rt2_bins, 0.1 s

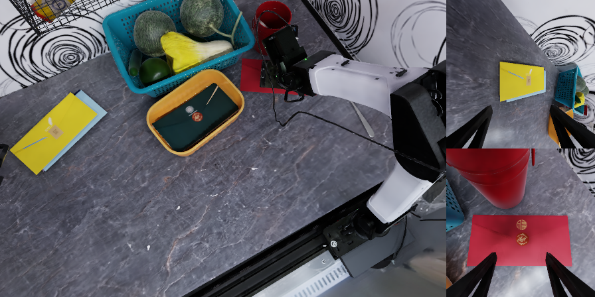R 434 -337 53, 46 -31 -83, -55 -84 1, 76. L 517 377 115, 62 -35 -70, 31 -71 63, 92. Camera 138 11 743, 26 -14 -96, -48 -88 0

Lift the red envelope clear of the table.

0 128 127 128 129 128 127 46 128 128 128 129 128 128 0
